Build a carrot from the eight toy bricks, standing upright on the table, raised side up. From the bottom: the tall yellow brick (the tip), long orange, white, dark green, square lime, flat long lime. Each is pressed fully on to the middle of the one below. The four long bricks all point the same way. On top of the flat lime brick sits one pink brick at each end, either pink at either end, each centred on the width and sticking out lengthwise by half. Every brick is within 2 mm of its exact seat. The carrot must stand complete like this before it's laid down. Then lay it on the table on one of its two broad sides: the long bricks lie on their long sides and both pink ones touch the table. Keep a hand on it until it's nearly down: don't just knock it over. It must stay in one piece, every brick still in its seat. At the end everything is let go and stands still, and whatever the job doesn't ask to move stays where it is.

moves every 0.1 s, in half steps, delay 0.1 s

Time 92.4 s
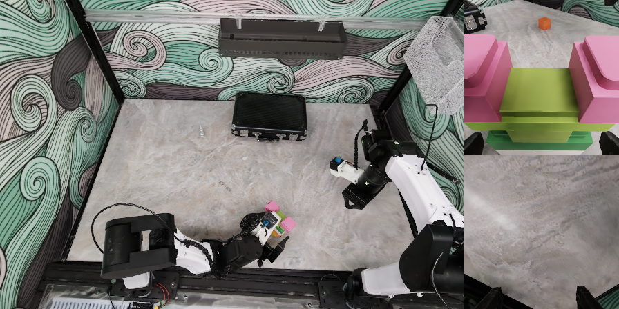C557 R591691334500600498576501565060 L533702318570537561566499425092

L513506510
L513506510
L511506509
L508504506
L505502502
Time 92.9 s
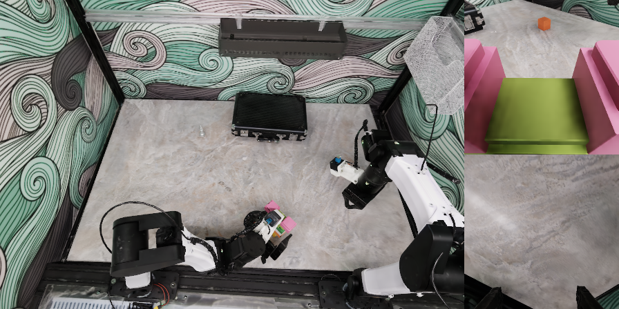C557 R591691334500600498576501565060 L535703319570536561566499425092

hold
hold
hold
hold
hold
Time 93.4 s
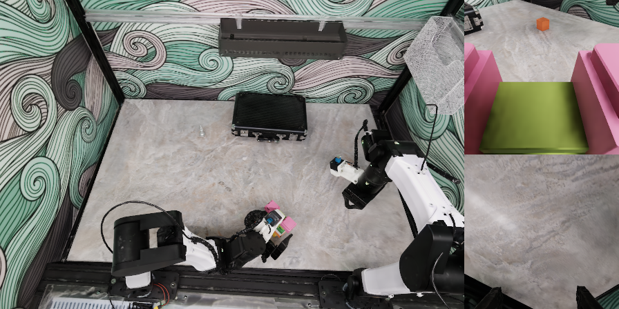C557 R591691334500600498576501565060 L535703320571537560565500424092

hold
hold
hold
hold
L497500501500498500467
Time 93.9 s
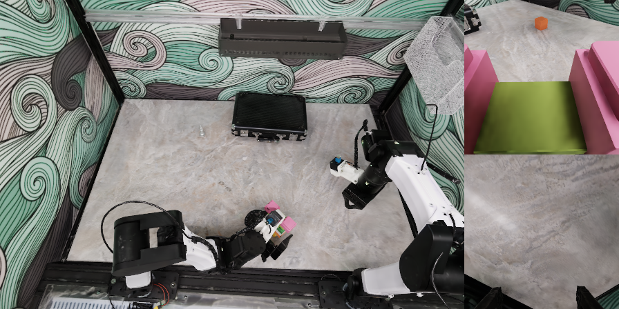C557 R591691334500600498576501565060 L535704319571537560564500423092

L497500501500498500467
L497500501500498500484
hold
hold
hold
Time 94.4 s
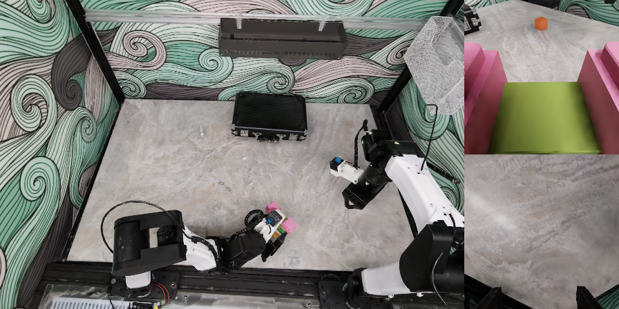C557 R591691334500600498576501565060 L535704319571537560564500423063

L497492501
L497484501
L490482502490498513500
L481478503481498524500
L474474504473500532500
L469476501467500536500
L461500494462502542500
L456522487459502548500
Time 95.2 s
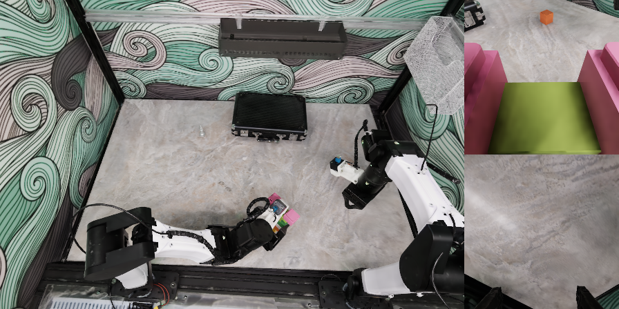C557 R591691334500600498576501565060 L534696322564553556566500425063

L452534485458502549500
L451532483457502549500
L453528483458502545500
L455530484458502545500
L453538482457502547500
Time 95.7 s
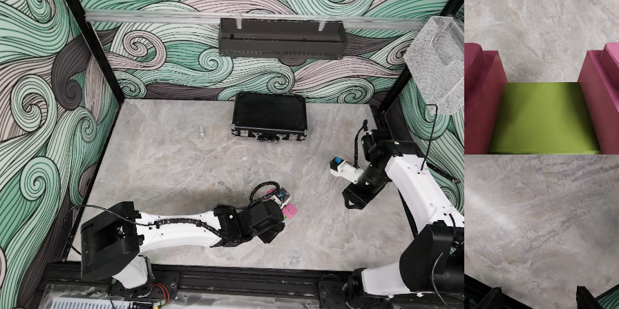C557 R591691334500600498576501565060 L529697323548577542566500425063

L452540479457502549500
L451536476457502549500
L451534476457502547500
L451532476457502547500
L451532476457502547500
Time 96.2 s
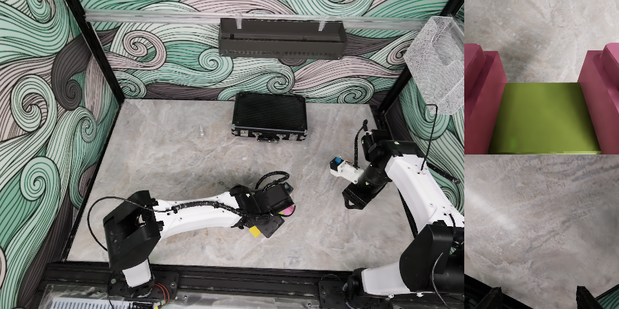C557 R591691334500600498576501565060 L526702324526594523567500425063

L452530474457504547500
L451530472457504549500
L452528470457504549500
L450526469457504549500
L448526468456502550500
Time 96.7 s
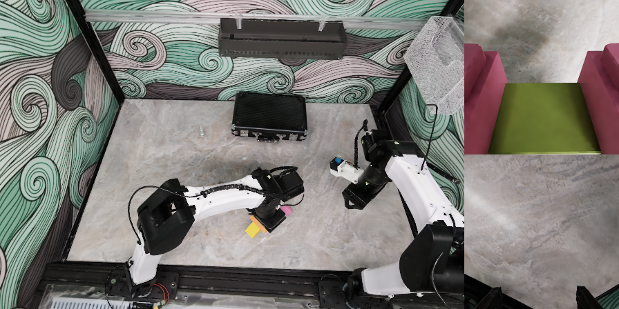C557 R591691334500600498576501565060 L524708325504600504567500425063

L447522466456502550500
L449520466455502552500
L448518464453502551500
L449514462462502542500
L445508460470500533500
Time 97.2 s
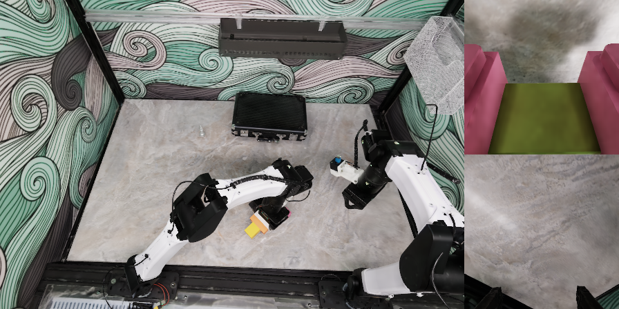C557 R591691334500600498576501565060 L524715325482597485566501425063

L447496461478500525500
L459498469483500519500
L463506470484500517500
L463508470486500518500
L462510472486500516500
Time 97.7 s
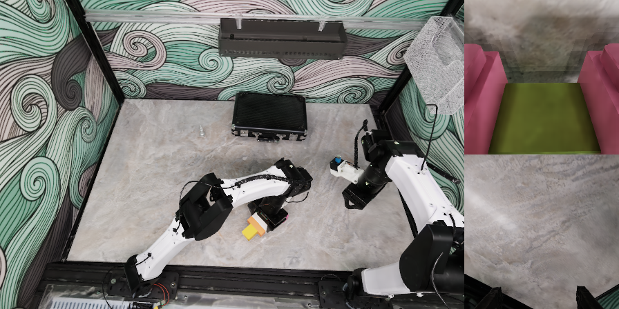C557 R591691334500600498576501565060 L522716324479596482566501425063

L466512474486500516500
L468510475487500514500
L471506476488500512500
L470506478488500512500
L472504479488500512500
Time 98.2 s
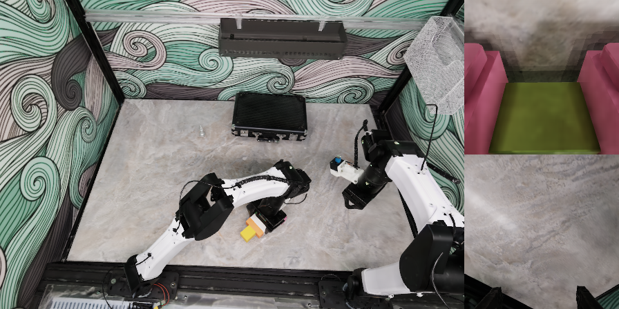C557 R591691334500600498576501565060 L521717323477596481566501425063

L474504480488500512500
L474504480490500513500
L474504480490498513500
L477502483491498511500
L483502488494500508500
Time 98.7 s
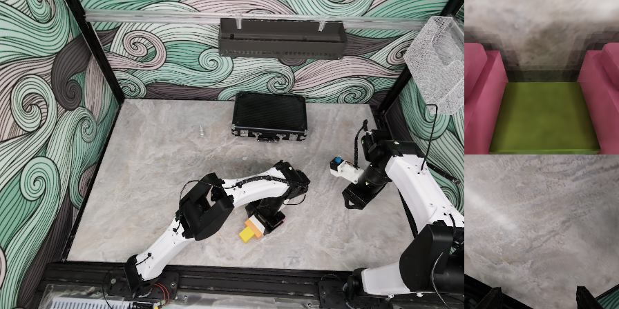C557 R591691334500600498576501565060 L519717321475594478566500425063

L490500493496500505500
L495498498
L496498498
hold
hold
L498498499499500502529
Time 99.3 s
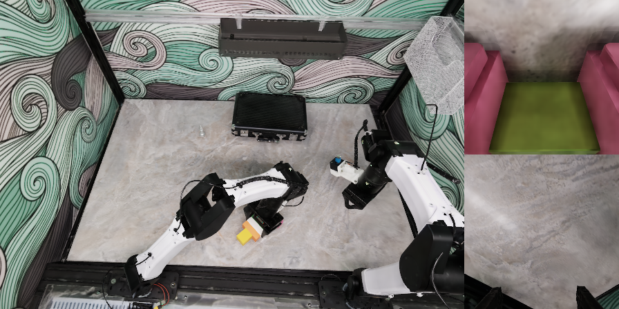C557 R591691334500600498576501565060 L518718321473593476566500425063

L498498499500500500529
L500498500500500500516
L503500503
L503498503
L504500502
L504474502
L504448502
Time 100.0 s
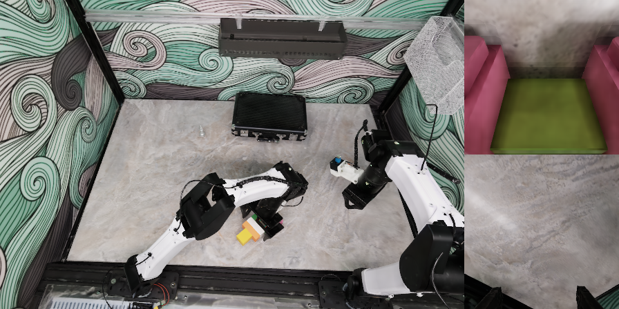C557 R591691334500600498576501565060 L517717320472593476566500425092

L503428499508500492500
L497418497514500484500
L491412491518500479500
L495400491523500473500
L509424500522500475500
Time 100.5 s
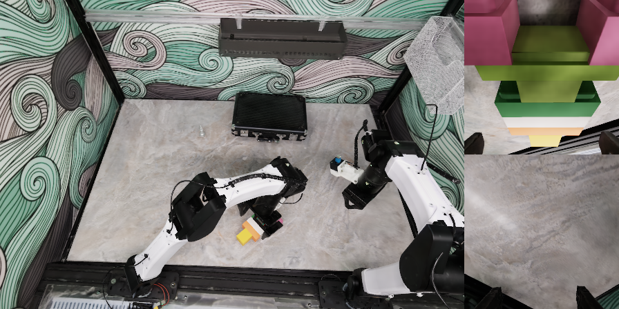C557 R591691334500600498576501565060 L514706319476595478566499425092

L514456504517498481500
L515484506514498489500
L513494506510498493500
L515490506510500493500
L515488506510500491500
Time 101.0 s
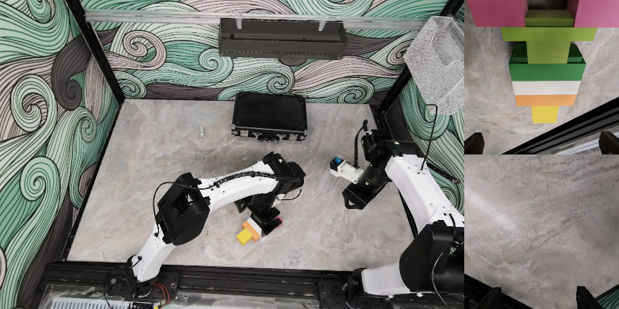C557 R591691334500600498576501565060 L514701319481596482566499425092

L513488506510500493500
L512488503508500492500
L505488502504500495500
L502490501
L500496500
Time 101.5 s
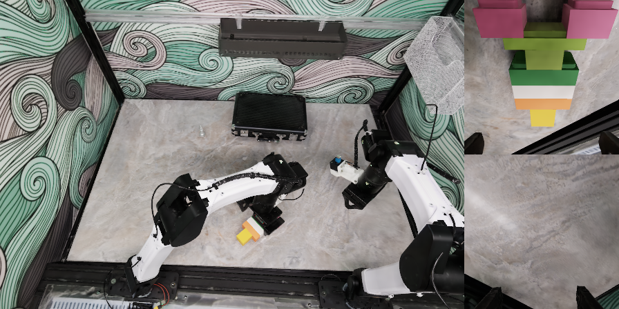C557 R591691334500600498576501565060 L516700320484598486566500425092

hold
hold
hold
hold
hold
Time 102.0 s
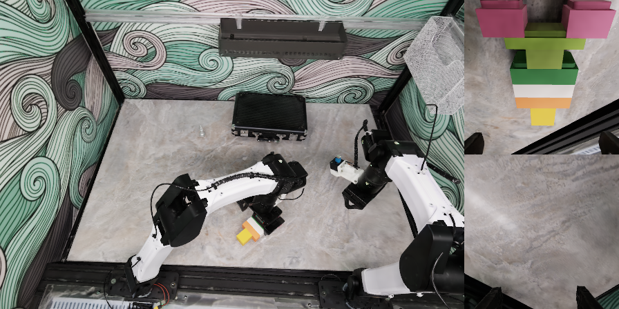C557 R591691334500600498576501565060 L516700320484598486566500425092

hold
hold
hold
hold
hold
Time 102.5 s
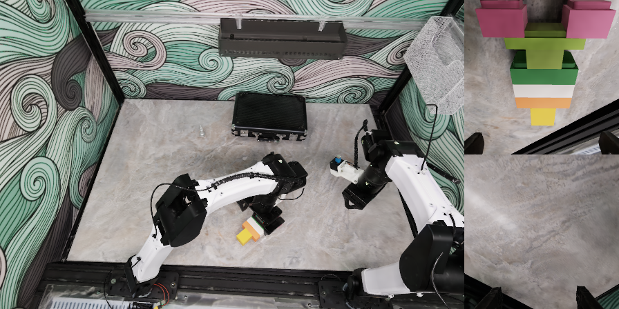C557 R591691334500600498576501565060 L516700320484598486566500425092

hold
hold
hold
hold
hold
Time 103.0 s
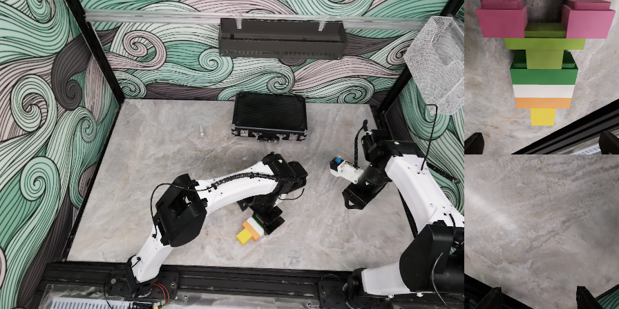C557 R591691334500600498576501565060 L516700320484598486566500425092

done
